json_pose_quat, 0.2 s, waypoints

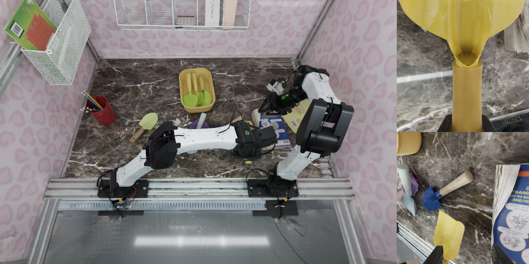R 294 -287 131, 5 55 -83, 5 -84 -55, 46. L 116 -207 72, 12 -26 -96, -6 -96 25, 24. Camera -185 -8 877, 46 0 -89, 0 -100 -1
{"right": {"position": [0.294, -0.287, 0.131], "rotation": [0.286, -0.958, -0.019, -0.030], "gripper": 0.046}, "left": {"position": [0.116, -0.207, 0.072], "rotation": [0.130, 0.989, -0.024, 0.063], "gripper": 0.024}}

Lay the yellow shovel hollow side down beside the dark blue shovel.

{"right": {"position": [0.292, -0.286, 0.131], "rotation": [0.288, -0.957, -0.015, -0.028]}, "left": {"position": [0.114, -0.202, 0.061], "rotation": [0.095, 0.995, -0.006, 0.043], "gripper": 0.000}}
